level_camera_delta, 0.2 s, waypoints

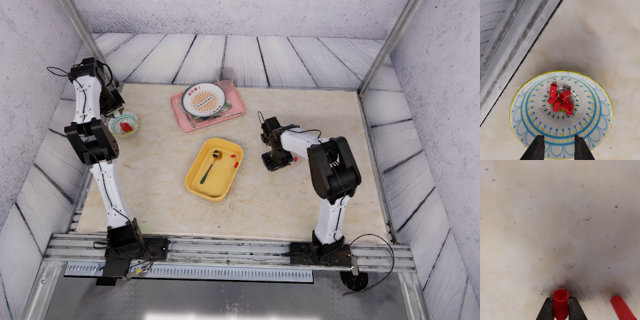R 142 934 488, 0 100 8, 92 -3 38, 10. L -481 842 674, -5 99 16, 82 -6 58, 22. Camera 951, 1 87 48, 100 -1 0

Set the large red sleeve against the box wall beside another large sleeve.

R495502503499499503495 L500501500501500500501
